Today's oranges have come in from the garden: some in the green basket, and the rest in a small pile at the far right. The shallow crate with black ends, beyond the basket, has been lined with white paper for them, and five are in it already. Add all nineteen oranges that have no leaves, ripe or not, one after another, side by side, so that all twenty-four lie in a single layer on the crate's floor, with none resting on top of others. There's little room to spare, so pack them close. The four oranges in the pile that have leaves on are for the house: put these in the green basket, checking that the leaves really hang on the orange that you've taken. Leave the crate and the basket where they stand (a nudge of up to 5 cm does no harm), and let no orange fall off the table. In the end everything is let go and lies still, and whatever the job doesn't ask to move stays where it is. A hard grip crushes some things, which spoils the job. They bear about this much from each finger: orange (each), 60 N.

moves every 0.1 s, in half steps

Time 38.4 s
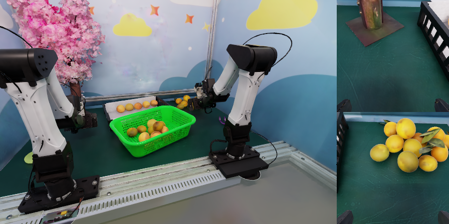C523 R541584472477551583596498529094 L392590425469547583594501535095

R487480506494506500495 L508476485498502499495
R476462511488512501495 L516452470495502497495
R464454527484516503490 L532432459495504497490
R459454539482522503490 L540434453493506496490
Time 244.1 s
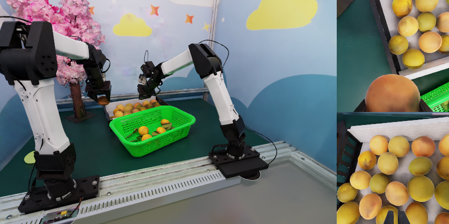C523 R456574471444570544578527557003 L419563432492590542598499519054

R497510547505510503500
R500510542505510503500
R500508537504510501500
R501506531504508501500
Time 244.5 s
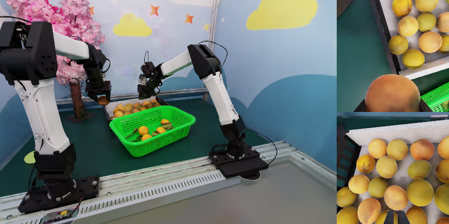C523 R455574472444570544578528556003 L419563432492590542598499519054

R503506530506508500500
R503506530506506498500
R503508530506506498500
R503508526504506499500
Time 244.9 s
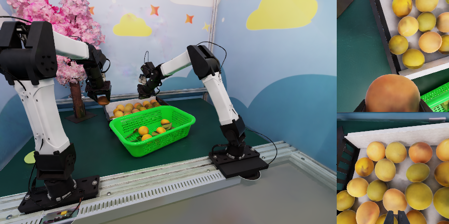C523 R455575475444569546579527555003 L419563432492590542598499519054

R503506518
R502500508
R499496502
R498496501
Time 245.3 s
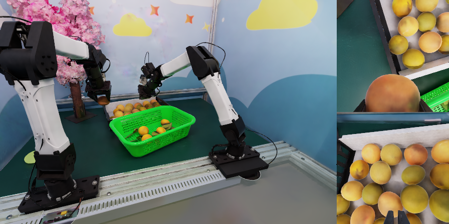C523 R456575476445569548580526554003 L419563432492590542598499519054

hold
hold
hold
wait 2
R480508516
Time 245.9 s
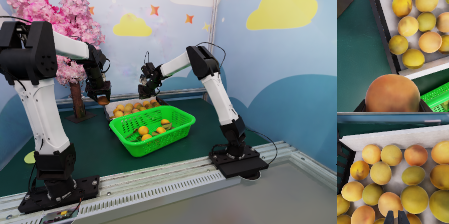C523 R455575477445568548580527554003 L419563432492590542598499519054

R458516535
R444530550
R447548547494500495500
R455562540491500492500
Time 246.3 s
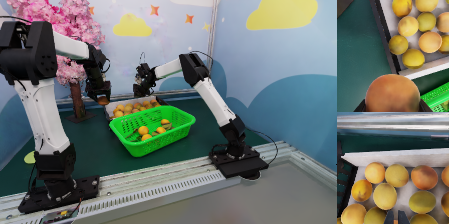C523 R445576486443565550579527555003 L419563432492590542598499519054

R459566537491500492500
R469574528491500492500
R477584521491500492500
R493594506491500490500
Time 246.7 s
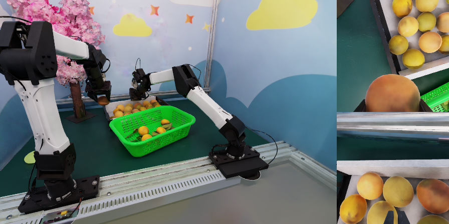C523 R438585493443566550579527555003 L419563432492590542598499519054

R501598498491500492500
R507586494494500493500
R505576496
R503564497
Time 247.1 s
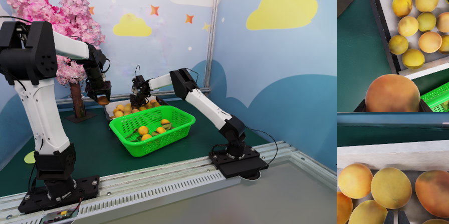C523 R438595493445568549580527554003 L419563432492590542598499519054

R503556497
R492546488
R482550474494500495500
R475546465494500493500
